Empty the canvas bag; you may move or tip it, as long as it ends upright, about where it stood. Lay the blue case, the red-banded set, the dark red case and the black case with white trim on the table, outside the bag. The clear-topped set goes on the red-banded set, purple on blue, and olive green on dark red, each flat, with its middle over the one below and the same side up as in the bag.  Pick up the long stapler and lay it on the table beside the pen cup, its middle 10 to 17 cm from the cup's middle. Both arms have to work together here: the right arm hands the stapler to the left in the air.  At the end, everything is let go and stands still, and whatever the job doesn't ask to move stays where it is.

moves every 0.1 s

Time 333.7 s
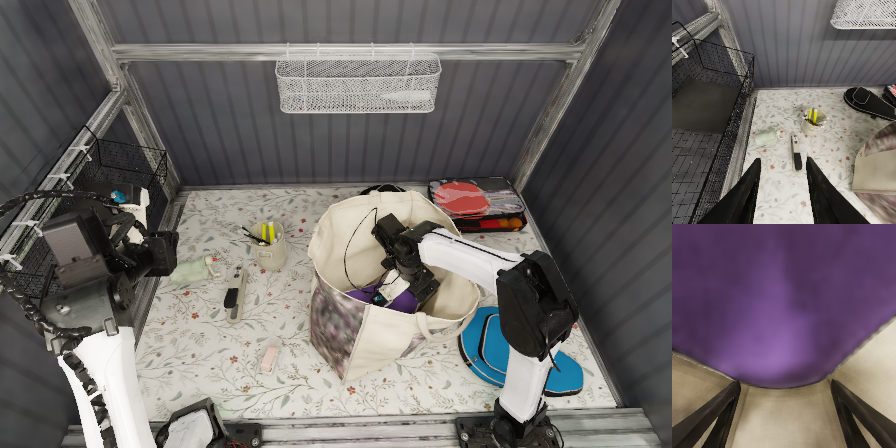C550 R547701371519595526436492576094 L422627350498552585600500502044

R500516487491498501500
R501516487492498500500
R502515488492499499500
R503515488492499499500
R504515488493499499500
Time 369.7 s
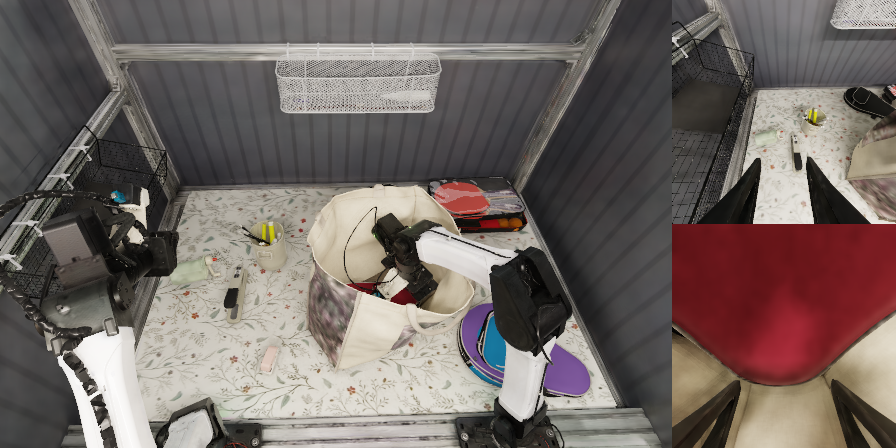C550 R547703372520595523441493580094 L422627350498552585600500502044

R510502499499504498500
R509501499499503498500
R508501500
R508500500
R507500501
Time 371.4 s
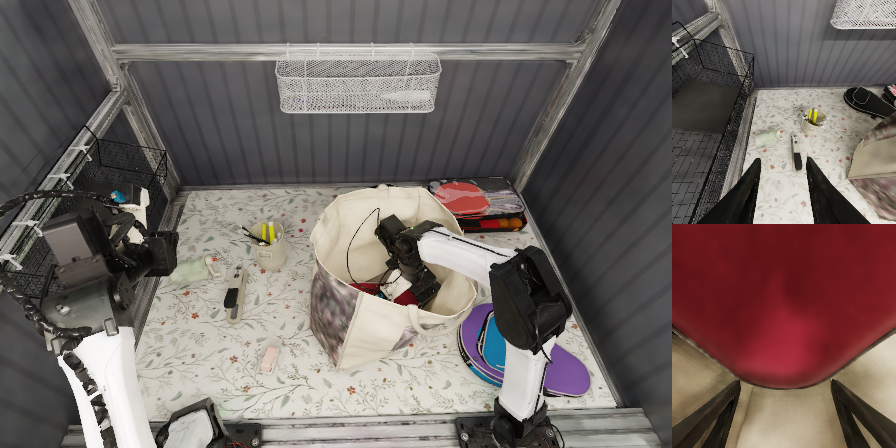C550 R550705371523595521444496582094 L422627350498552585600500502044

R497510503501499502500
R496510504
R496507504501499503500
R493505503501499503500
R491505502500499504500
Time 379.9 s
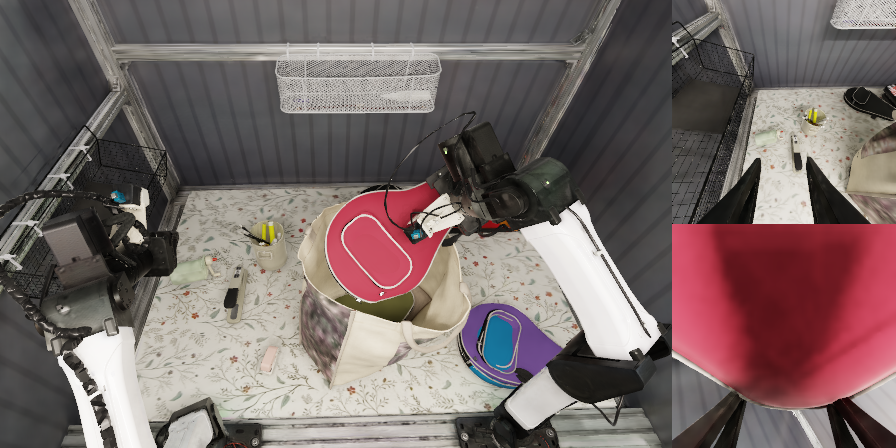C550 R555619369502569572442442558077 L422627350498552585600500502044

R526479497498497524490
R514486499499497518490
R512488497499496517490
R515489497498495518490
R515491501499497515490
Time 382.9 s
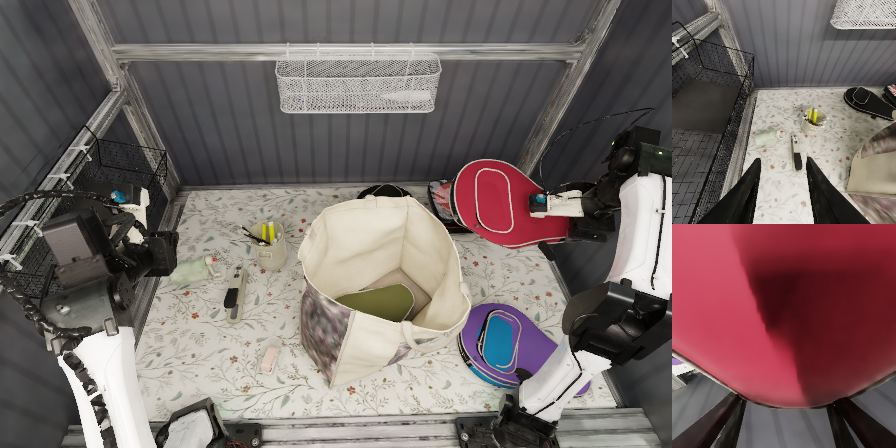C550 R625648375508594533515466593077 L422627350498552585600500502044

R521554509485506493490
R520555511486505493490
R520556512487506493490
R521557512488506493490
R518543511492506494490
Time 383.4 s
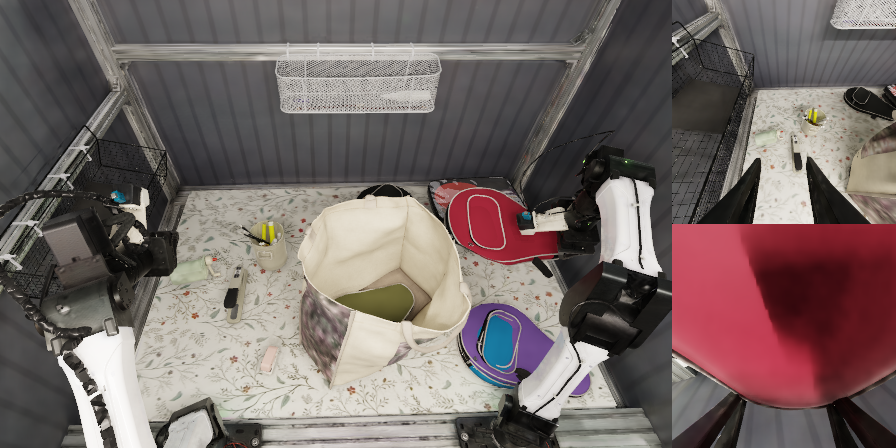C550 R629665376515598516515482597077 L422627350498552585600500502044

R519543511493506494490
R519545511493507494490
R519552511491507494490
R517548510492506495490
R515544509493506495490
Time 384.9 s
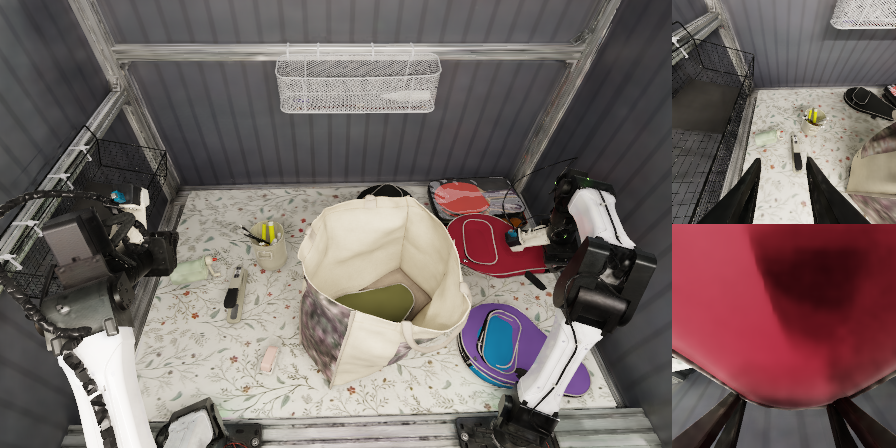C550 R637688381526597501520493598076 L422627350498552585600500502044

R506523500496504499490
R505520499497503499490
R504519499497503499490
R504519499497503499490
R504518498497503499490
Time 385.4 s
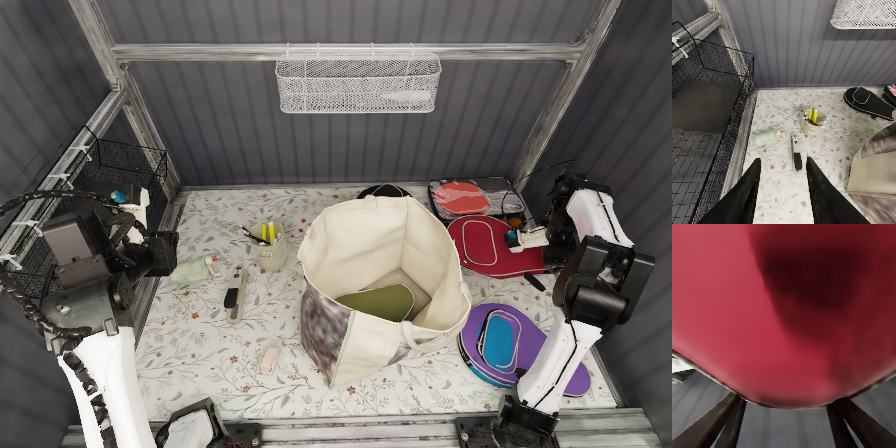C550 R638690381526596500521494598076 L422627350498552585600500502044

R504516498497503499490
R503511499498502500490
R502504500
hold
hold
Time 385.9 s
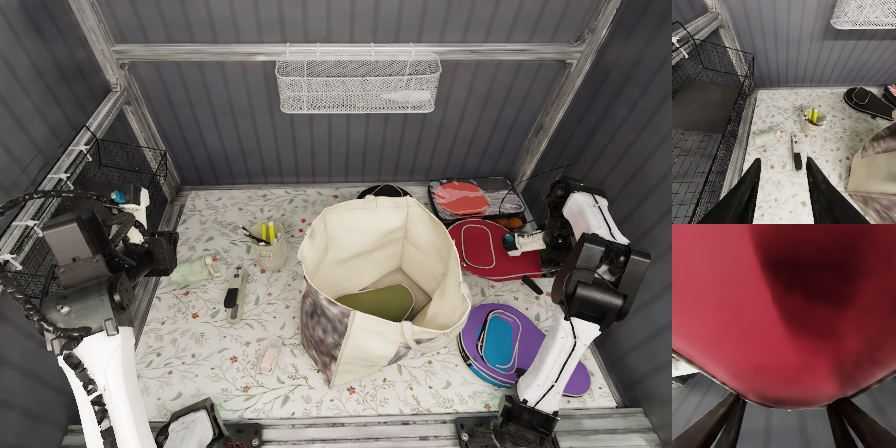C550 R638694381527596498522496597076 L422627350498552585600500502044

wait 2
R500511499
R500523499
R500522499
R501522502
R502520506
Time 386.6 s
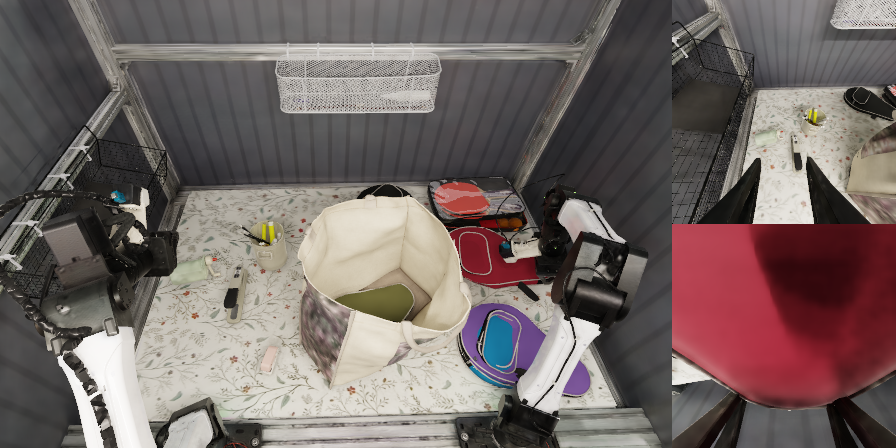C550 R638700380526596496522498597076 L422627350498552585600500502044

R501520504
R501520503
R501517504
R501515504
R501513503
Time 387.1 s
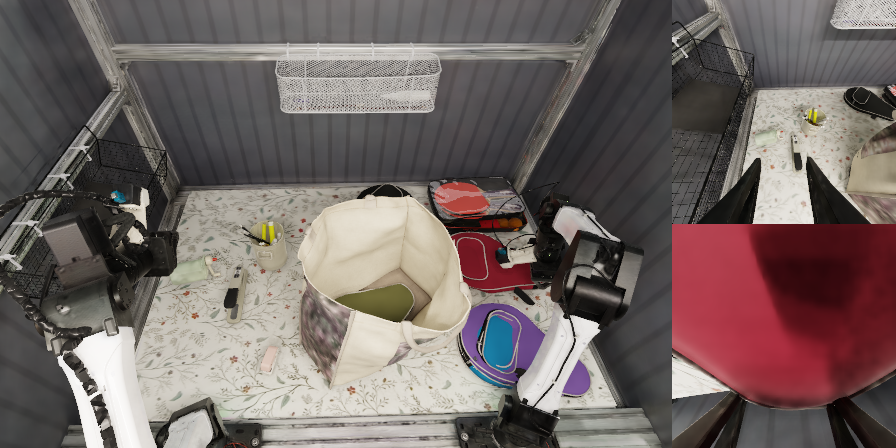C550 R638708380527596497522497597076 L422627350498552585600500502044

R501512502
R501511501
R500511501
R500510500
R500509500
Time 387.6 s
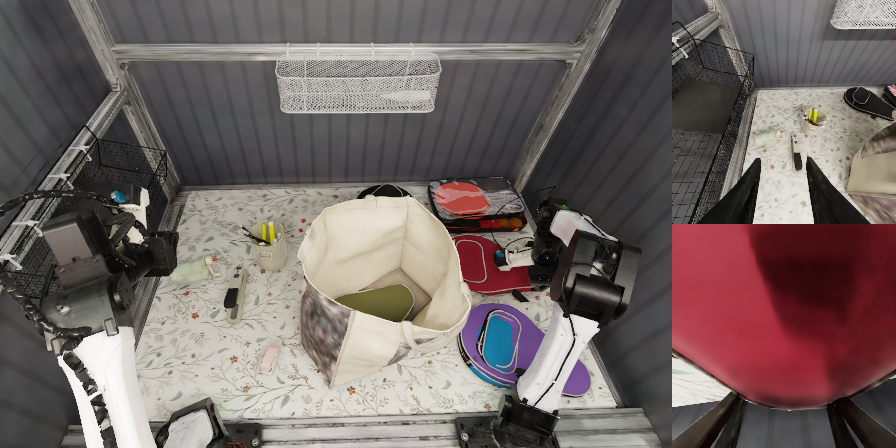C550 R638711381527596498522496597076 L422627350498552585600500502044

R500507500
R500505501
R500504500
R500503500
R500503500
R500503500
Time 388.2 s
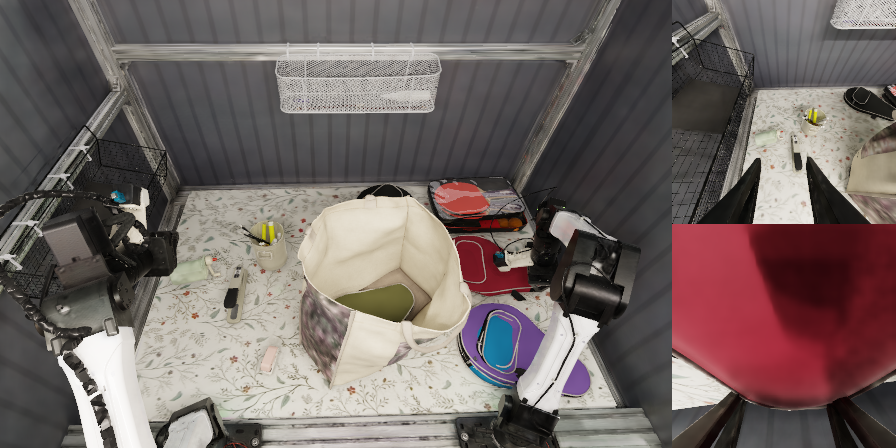C550 R638712381527596498522496597076 L422627350498552585600500502044

R500503500
hold
hold
R500501499499500500519
R500501499499500500519
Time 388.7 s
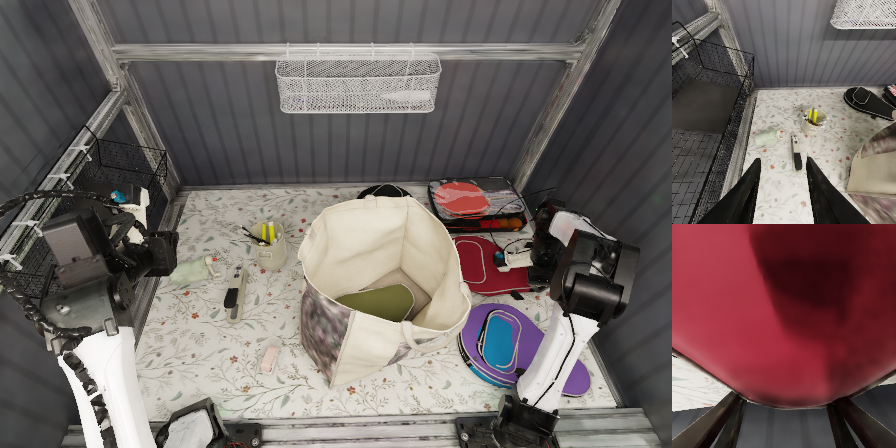C550 R638712381526596498522496597085 L422627350498552585600500502044

R500500499499500500517
hold
R500497500
R500498500
R500485500
R500473500
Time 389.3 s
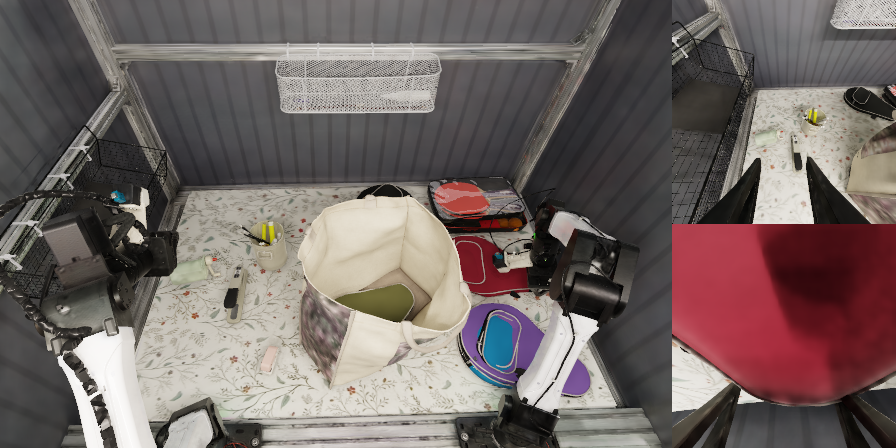C550 R638712381526597497522497597094 L422627350498552585600500502044

R501459499
R501449497
R500437490
R499427484
R496421480503501499500
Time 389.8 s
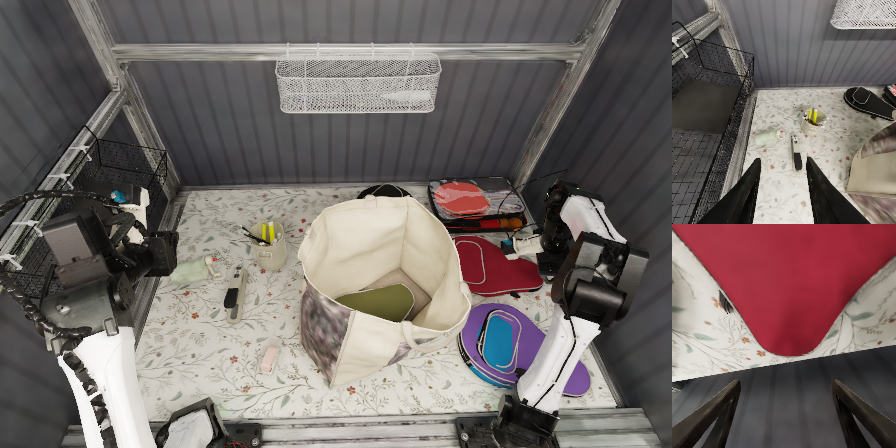C550 R638698381526597497523497597094 L422627350498552585600500502044

R492421478504501500500
R481430481508503502493
R472438486511505505493
R460447494516508507488
R451451502521510509492
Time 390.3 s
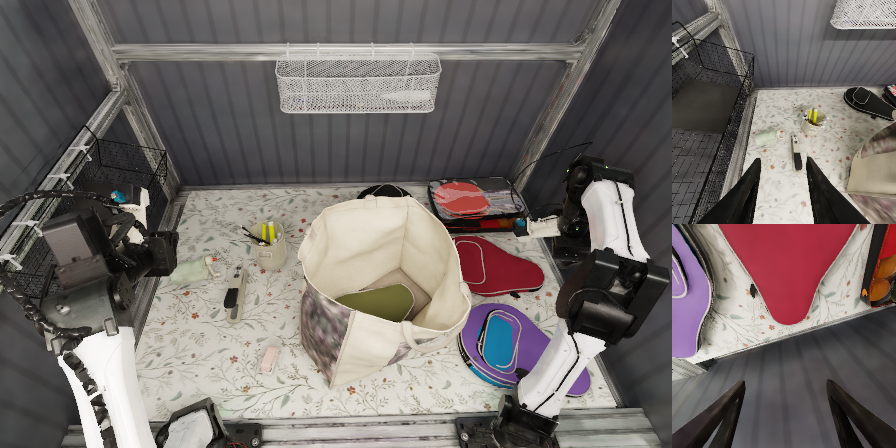C550 R633672376526596506528486595082 L422627350498552585600500502044

R444454508525511510488
R444455510526512510491
R446458510526513511487
R449460512527513512491
R451459511527513514494
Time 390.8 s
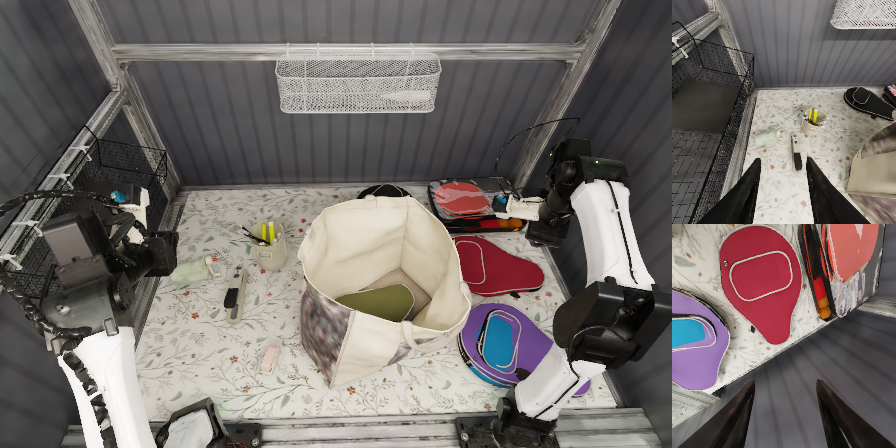C550 R613657378519594529540465585064 L422627350498552585600500502044

R453457510528513515500
R455453509529512516500
R456453507529511518500
R457451507529510519500
R457450508529509519500
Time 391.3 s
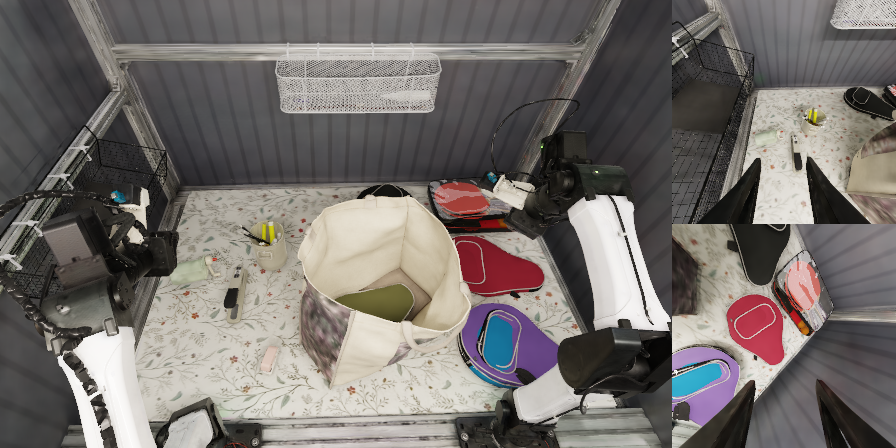C550 R597642379510584553557451567063 L422627350498552585600500502044

R455451508528509519500
R455452507528509520500
R455458505526509521500
R457462503524509522500
R468469504520508518500
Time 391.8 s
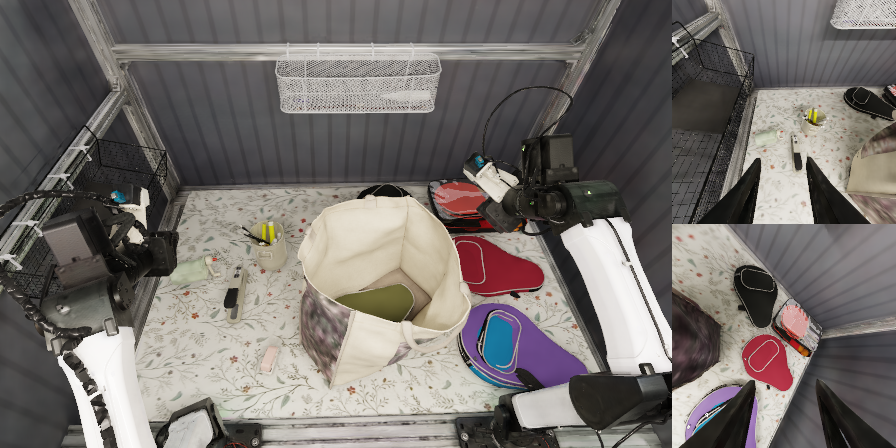C550 R578632378498571570570451551063 L422627350498552585600500502044

R468474503518507519500
R465478501518507521500
R465480499517506520500
R463478498517506521500
R462476499518506523500
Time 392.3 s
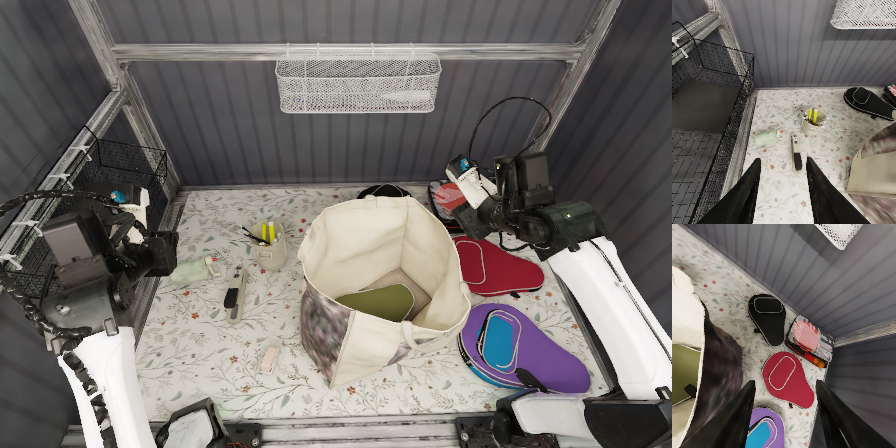C550 R566632376490564576580459545063 L422627350498552585600500502044

R468477501516505521500
R472478501515506520500
R473480501513505519500
R477488500509505515500
R484494500505505511500
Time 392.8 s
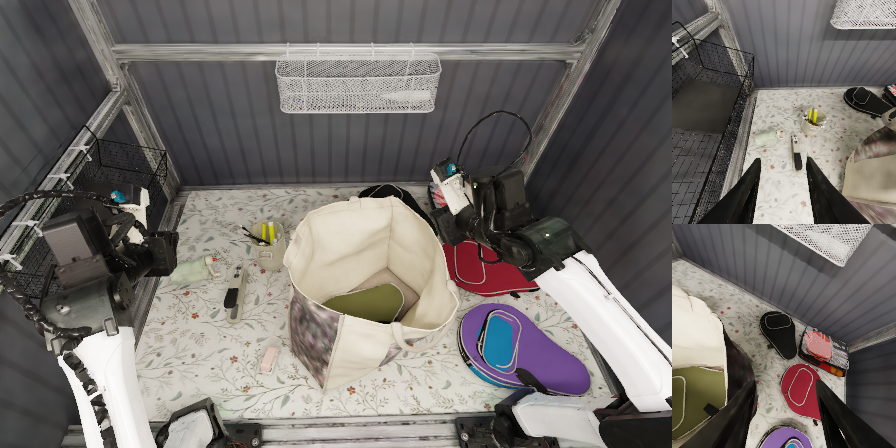C550 R555632374483556581587470539063 L422627350498552585600500502044

R493502501500506506500
R496509502497506503500
R496514502494504501500
R496513501494503501500
R496507500496503501500
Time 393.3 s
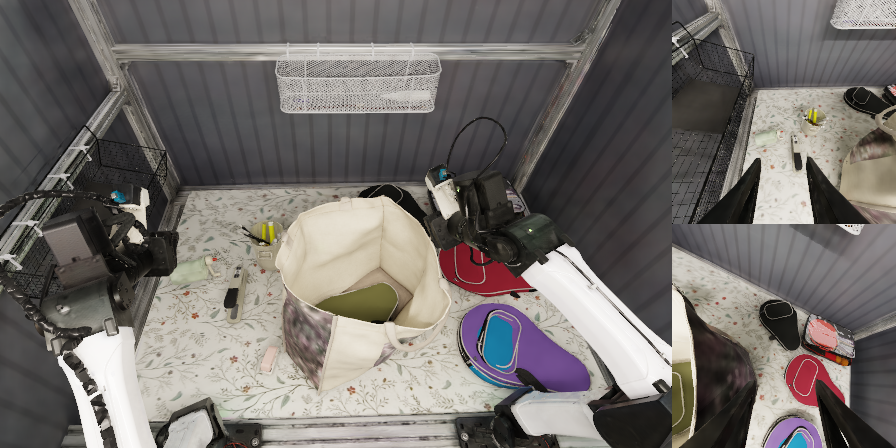C550 R554640374489564576589472536063 L422627350498552585600500502044

R496500500498502502500
R495497500500502503500
R495498501500502502500
R495500501499502502500
R495500502499501502500
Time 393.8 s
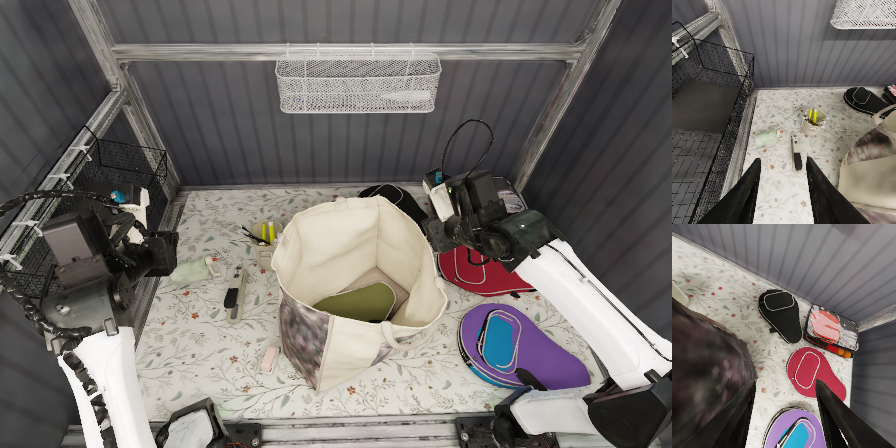C550 R554643374493569572590473535062 L422627350498552585600500502044

R495497502
R495492501503501503500
R494489502504500504500
R494489503504500504500
R494488503504500504500
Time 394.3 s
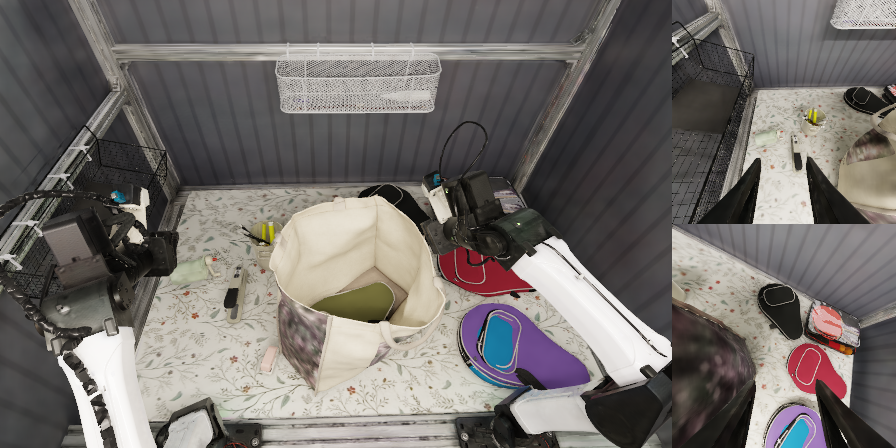C550 R555645373494571570590473535062 L422627350498552585600500502044

R494488503505500504500
R494488503505500504500
R495490503504500503500
R497490503504500503500
R498492503503500502500
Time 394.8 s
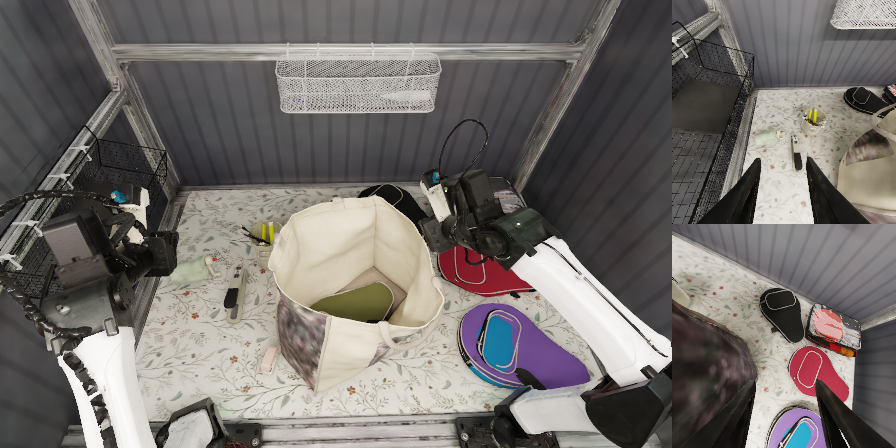C550 R553643374492569572590474535062 L422627350498552585600500502044

R500495502
R500497500
R501498499
hold
hold
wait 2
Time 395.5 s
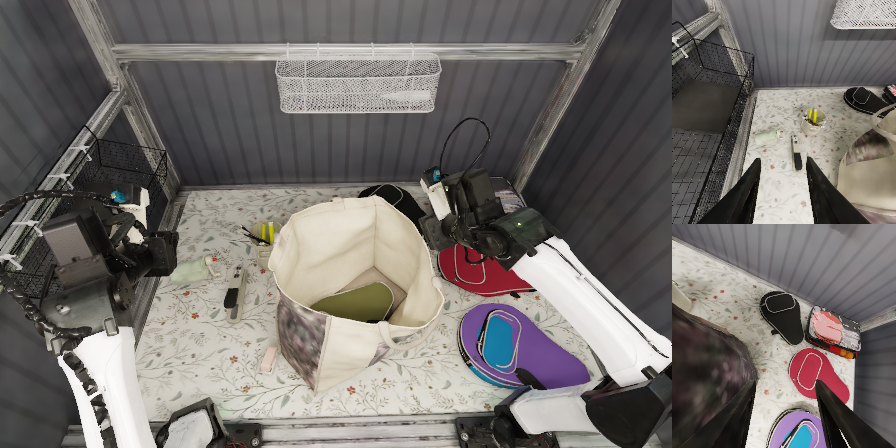C550 R553642374492568573590475534062 L422627350498552585600500502044

hold
hold
hold
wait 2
R502485501
R503469502
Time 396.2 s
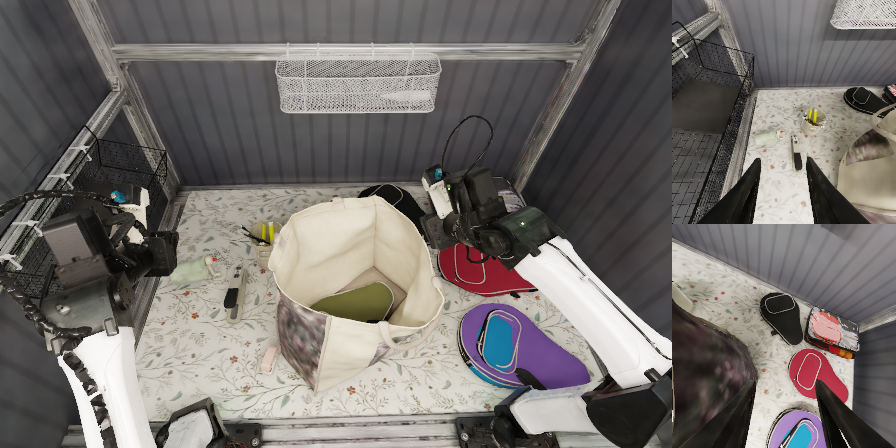C550 R553638374491567574591475534062 L422627350498552585600500502044

R503459504500500500507
R503466503497499498507
R503486502493499496505
R500497501491498494500
R490507501492495494500
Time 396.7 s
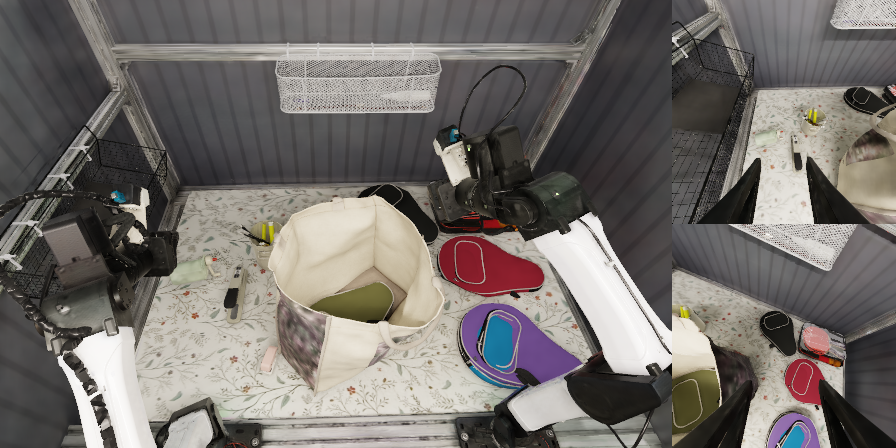C550 R553620375489562578592477532069 L422627350498552585600500502044

R481511502493492494500
R470512504494488494500
R459510506496485494500
R460509506497485495500
R465510505497487495500
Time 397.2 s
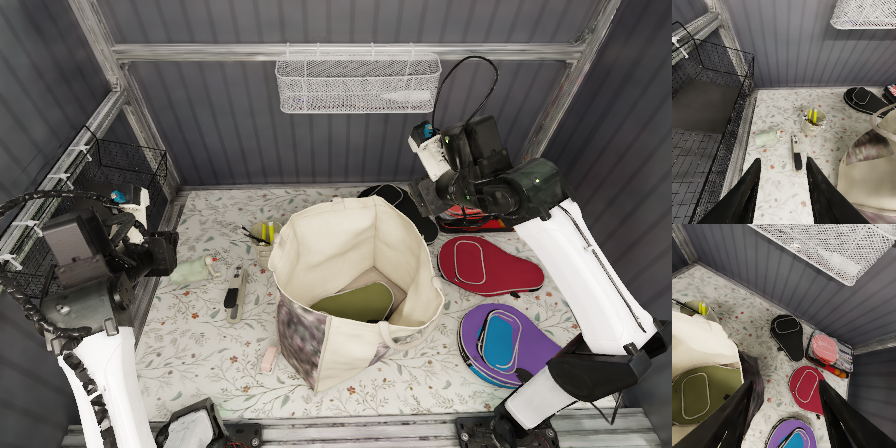C550 R542618377481564574586474544069 L422627350498552585600500502044

R476511504497491495500
R483511504497493496500
R490518503497495496500
R493524503497497496500
R494534503497497497500
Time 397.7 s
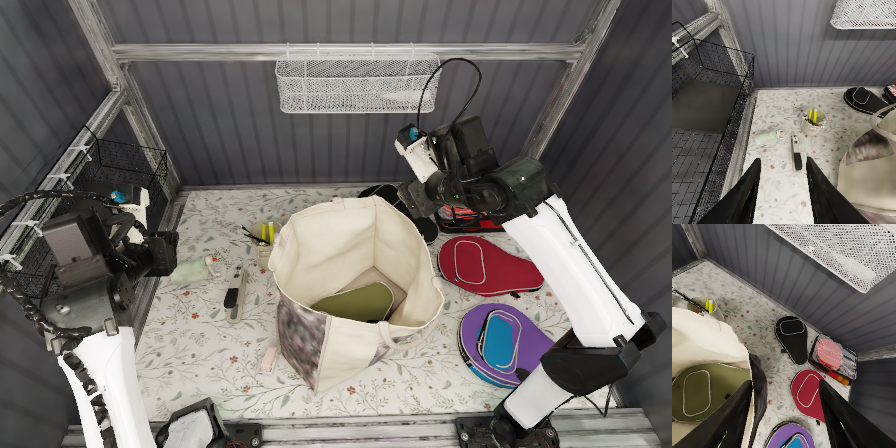C550 R538622377479566572583472549069 L422627350498552585600500502044

R494537502498498498500
R495532501
R494524503503498501500
R494520504503498501500
R493513504503498501500
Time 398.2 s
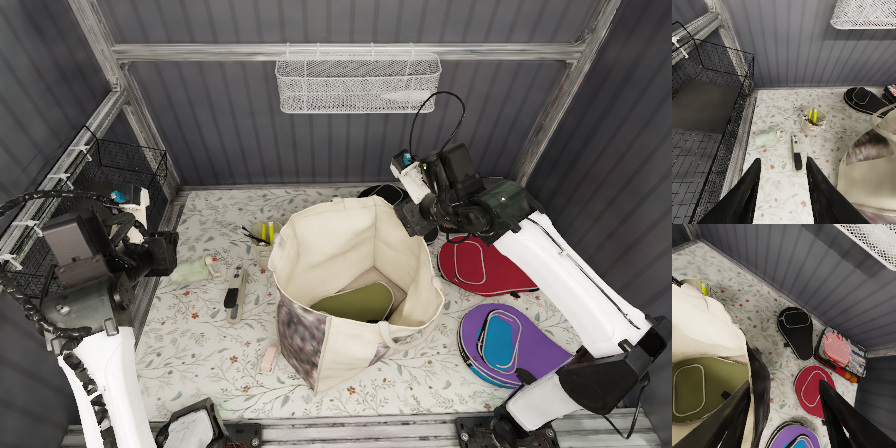C550 R538634377480568571582472550069 L422627350498552585600500502044

R493512504502498501500
R494513503
R495514501
R496515501
R496513501
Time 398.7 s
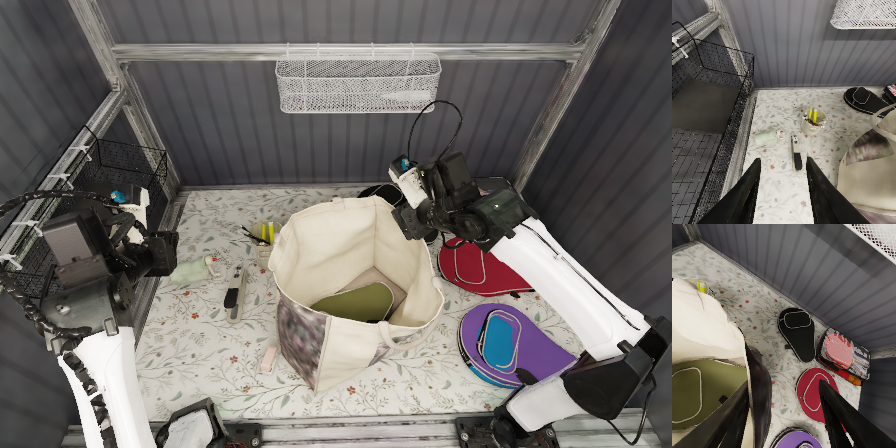C550 R537637378479567571582472550069 L422627350498552585600500502044

R496514500
R496514500
R497512500
R497509500
R497507500
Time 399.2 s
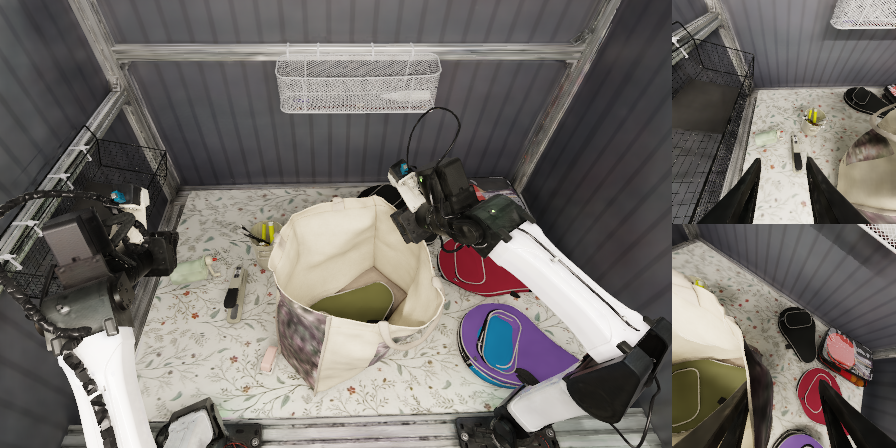C550 R537639378479567572582472550069 L422627350498552585600500502044

R497506500
R497507500
R497508499
R498507499
R498504499
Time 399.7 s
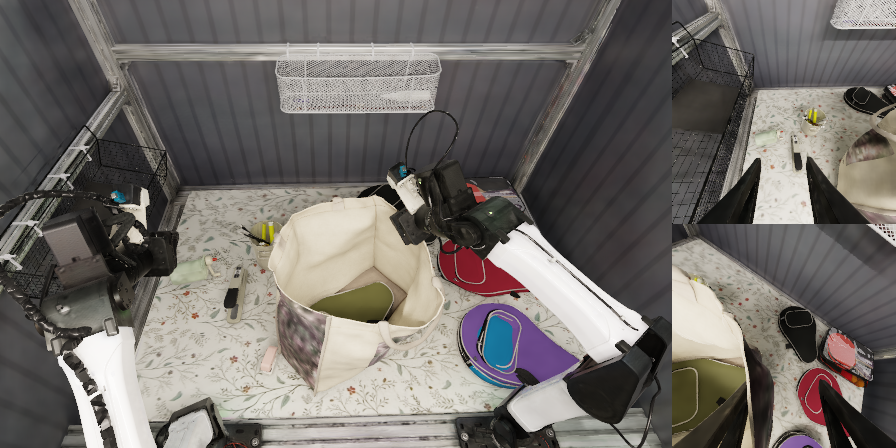C550 R537641378479567571582472550069 L422627350498552585600500502044

hold
hold
hold
hold
hold
R500501500500500500460
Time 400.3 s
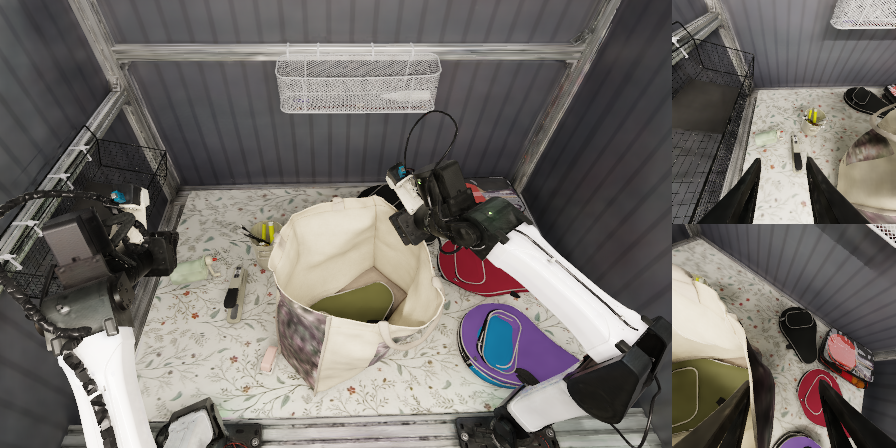C550 R537641378479566572581471551060 L422627350498552585600500502044

R500501500500500500460
R500502499499500500460
R502505500499501499465
R502504501499501499479
R501504500498500500490
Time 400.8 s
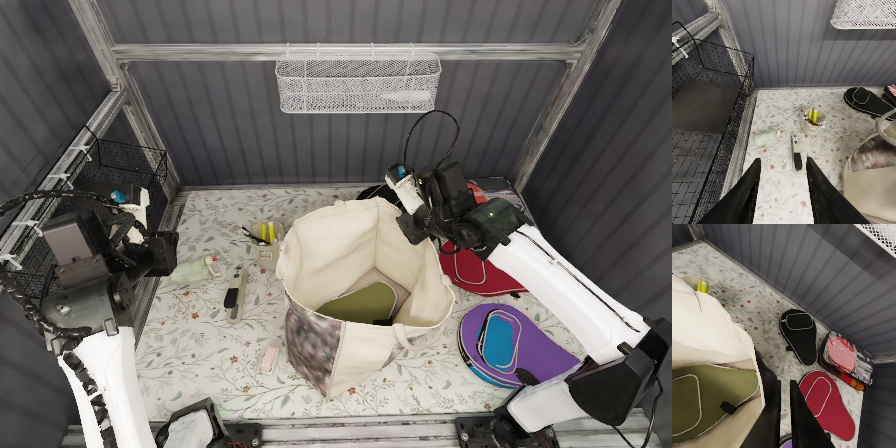C550 R536640378478565572581471551011 L422627350498552585600500502044

R501504500498501500490
R502504500498501500490
R511504497
R521504495
R528504492498501500490
R532504490
R523505491498500498490
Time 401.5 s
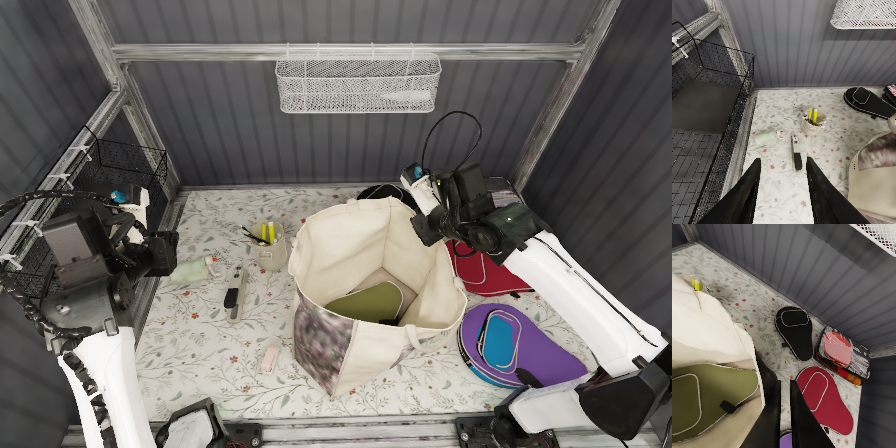C550 R544640376478565573583472549011 L422627350498552585600500502044

R519505491
R516505492
R517505492
R515505493
R512505494
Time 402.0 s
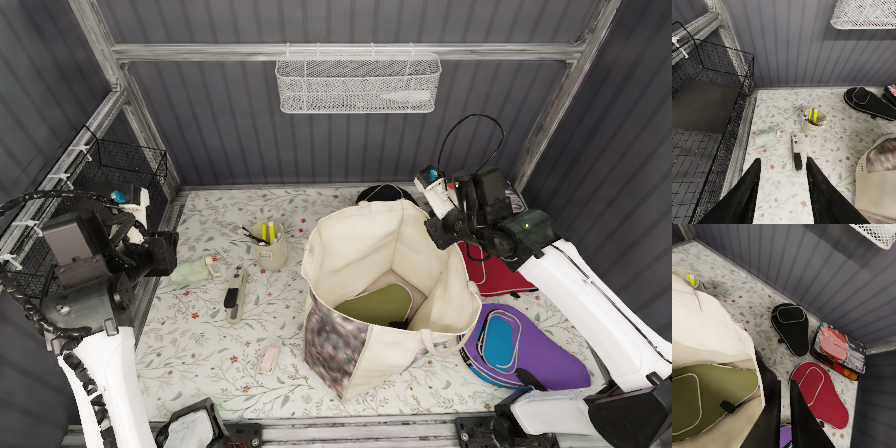C550 R549640375478564573583473549011 L422627350498552585600500502044

R511505494
R512505494
R512505494498499499490
R512505494
R511505494
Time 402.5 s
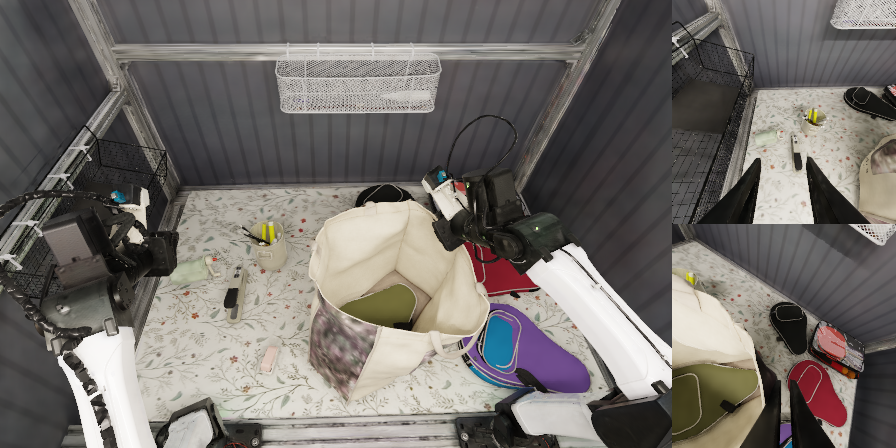C550 R552639374478564573583473549011 L422627350498552585600500502044

R508505495498499498490
R505505496498499498490
R504505496498499498490
R504505496498500498490
R504505496498500498490
R504505496498500498490
R503505497
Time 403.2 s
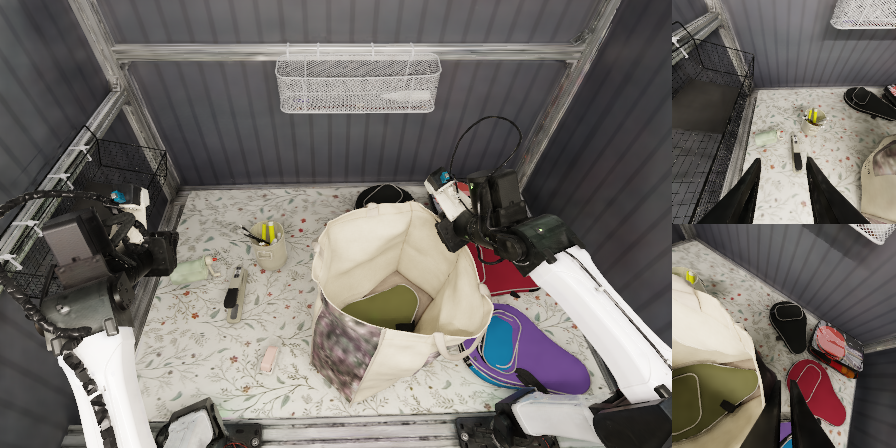C550 R554639373477564573583473549011 L422627350498552585600500502044

R503505497
R503505498
R503505498
R502505498
R501505498
R501505499
R500504499
R500504499
R500503499
R500503499
R500503499
R500503499
R500503499
R500503499
R500503500
R500503500
R500503499
R500503500
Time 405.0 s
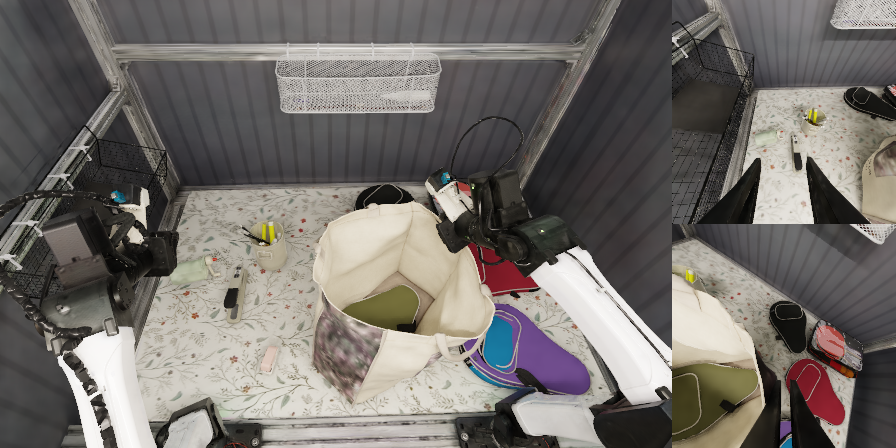C550 R554640373477564573582472550011 L422627350498552585600500502044

R500503500498500500535
R500503500498500500535
R500500501500500500526
R499494505503500501500
R498493506504500501500
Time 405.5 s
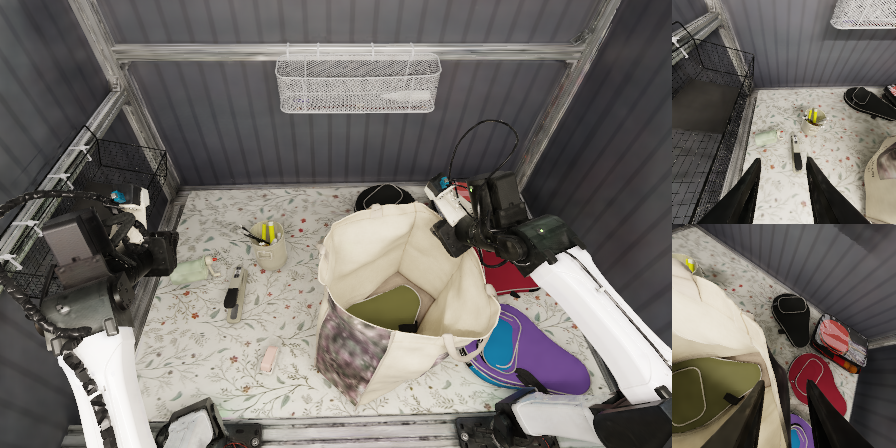C550 R554642371478568570582474551044 L422627350498552585600500502044

R498493506504500501500
R498477507508499504500
R498461507513497507500
R498447507518496510500
R497433507522494512500
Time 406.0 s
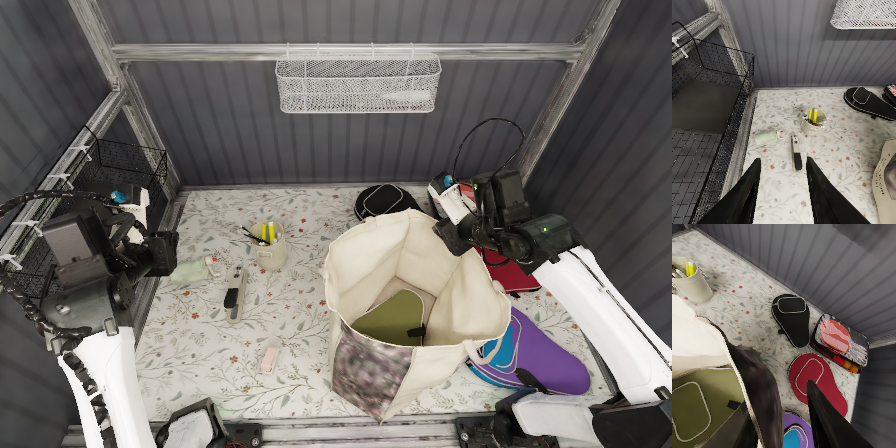C550 R556642371477568570582475551044 L422627350498552585600500502044

R494424506525493512500
R492428506525494511500
R490427505526494510500
R489434504524492507505
R489436503523491504505
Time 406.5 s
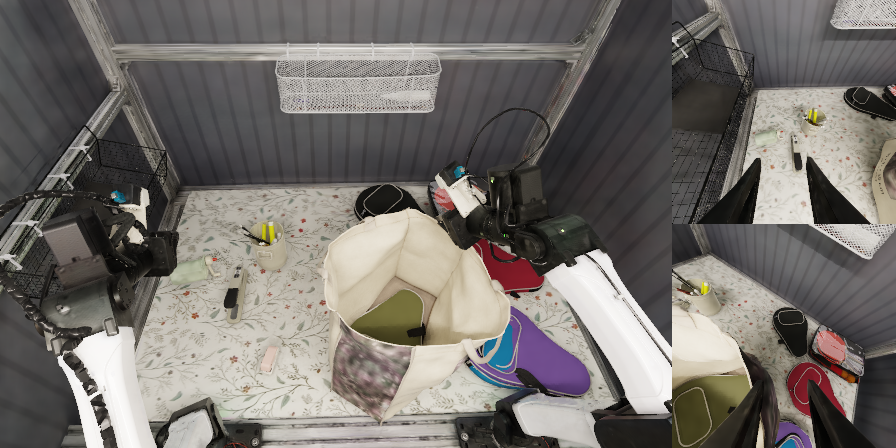C550 R555633371470561574581476553047 L422627350498552585600500502044

R486439500523488499520
R484444497522486495518
R481450494520483490527
R478455491519480487518
R478459490518479485520
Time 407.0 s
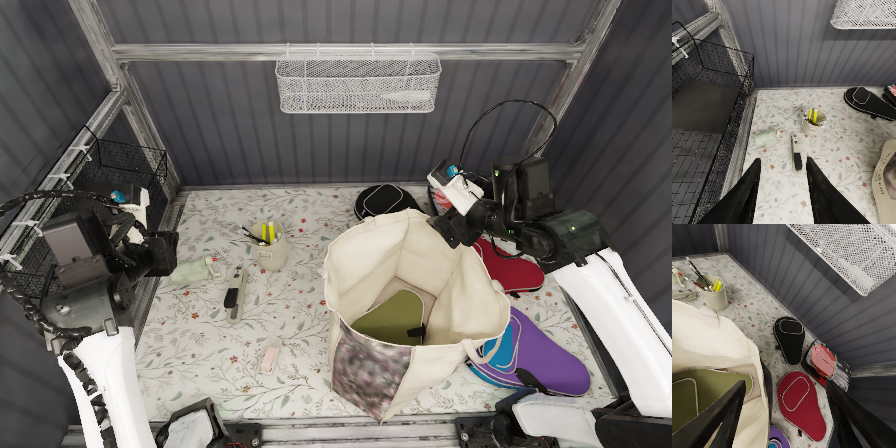C550 R551627369465558573568461563085 L422627350498552585600500502044

R479463490517479484511
R480464490517479484506
R481464490517480484500
R482466490517480484500
R483467490517480484500
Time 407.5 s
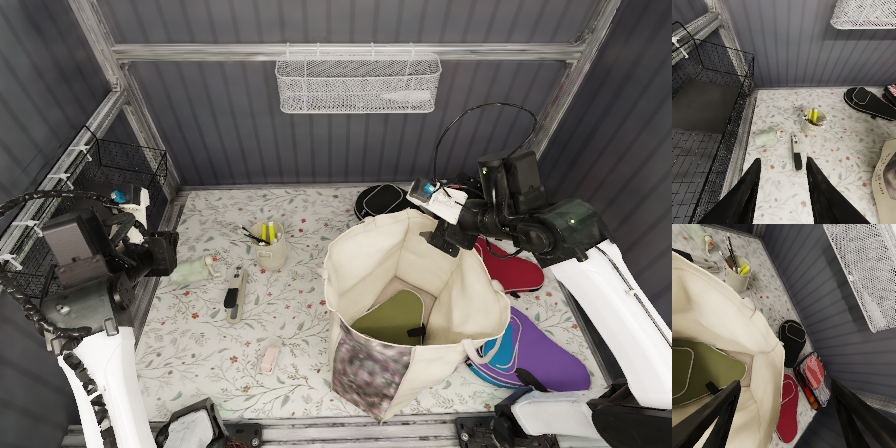C550 R545625364461563567541447574093 L422627350498552585600500502044

R484468490517480484500
R485468490517480485500
R485469491517480485500
R486470491517480485500
R486471491517479485500
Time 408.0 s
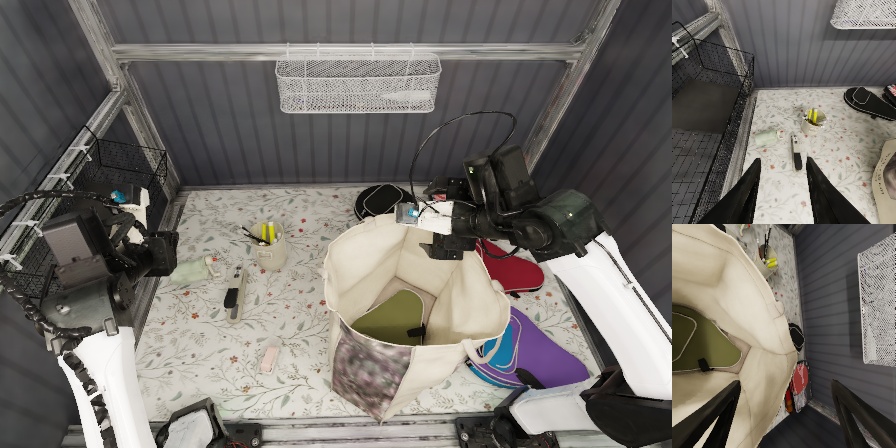C550 R539624358460569560505436577093 L422627350498552585600500502044

R486472491516479486500
R487473491516479486500
R487475491516479486500
R487477491515479486500
R487478492515479487500
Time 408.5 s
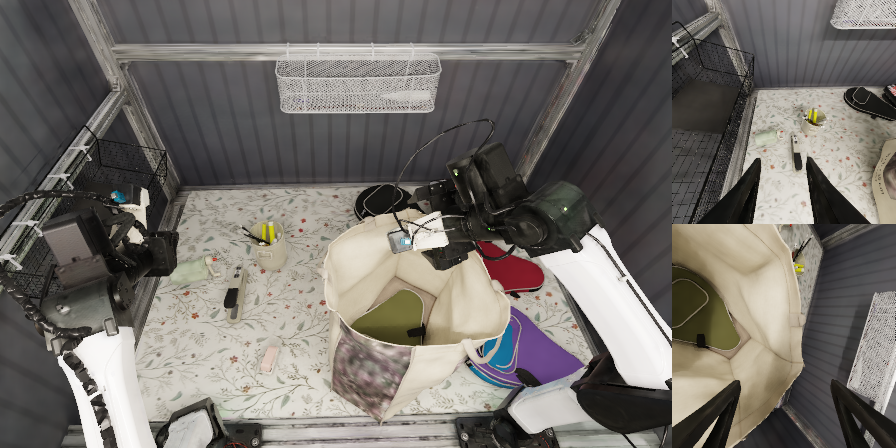C550 R536624353462575554470435570093 L422627350498552585600500502044

R488482495514480488500
R489486496513481488500
R491495502511485489500
R492502507509488490500
R494512513507492492500
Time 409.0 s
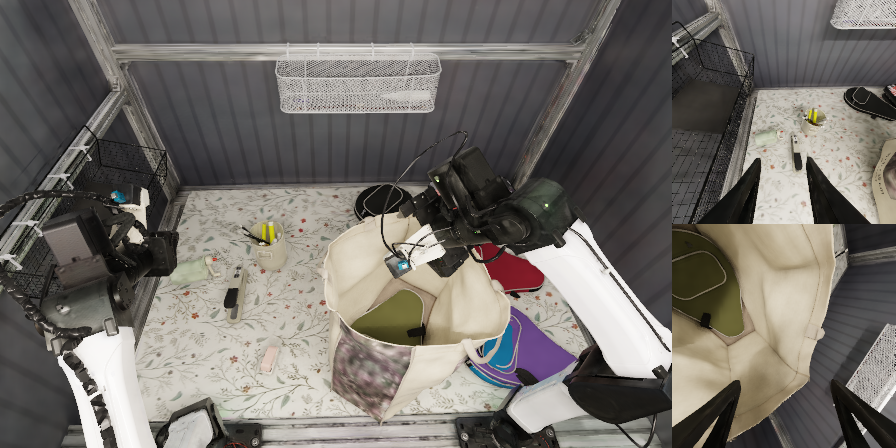C550 R534629351467581549447441561093 L422627350498552585600500502044

R494521516505495492500
R493513517506497496500
R491510521507498498500
R491511524508499499500
R492508523508499500500
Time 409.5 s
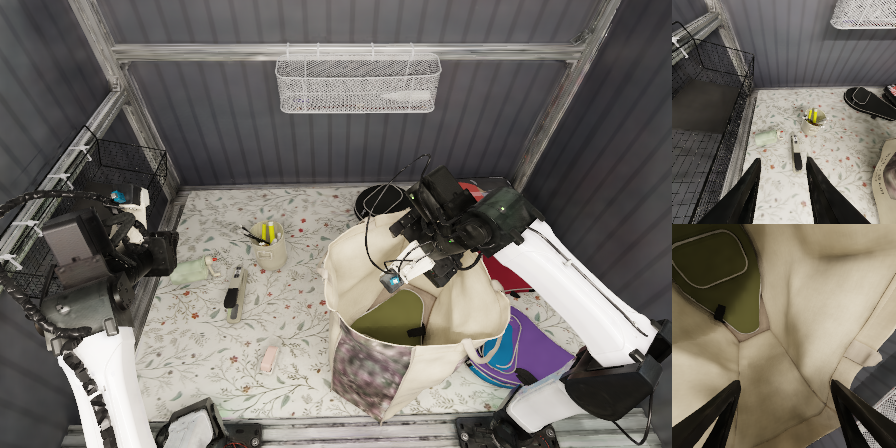C550 R536646353480589541436456564093 L422627350498552585600500502044

R493513524507499499500
R493514525507499499500
R493510523508499500500
R493514523507499500500
R494516523507499500500
